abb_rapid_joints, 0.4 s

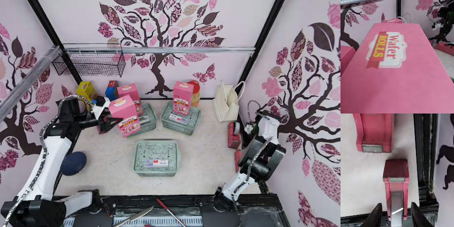R joints -35 101 84 -76 2 -24, 250 -487 128, -7 1 -100, -19 -98 0, 41. L joints 1 69 71 -37 55 32, 311 180 351, 52 -79 -33, -85 -53 -5, 61. Camera -128 -59 891, 64 -1 -77, -1 -100 0
T_ROB_R: MoveAbsJ [-35.1,101.5,83.8,-75.9,2.2,-24.2], vmax, fine, tool0;
T_ROB_R: g_MoveTo 41.0;
T_ROB_L: MoveAbsJ [1.1,68.8,71.3,-37.1,55.0,32.0], vmax, fine, tool0;
T_ROB_L: g_MoveTo 60.8;

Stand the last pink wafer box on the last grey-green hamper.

T_ROB_R: g_MoveTo 41.9;
T_ROB_L: MoveAbsJ [-9.3,72.5,71.7,-40.4,60.5,37.1], vmax, fine, tool0;
T_ROB_L: g_MoveTo 20.5;
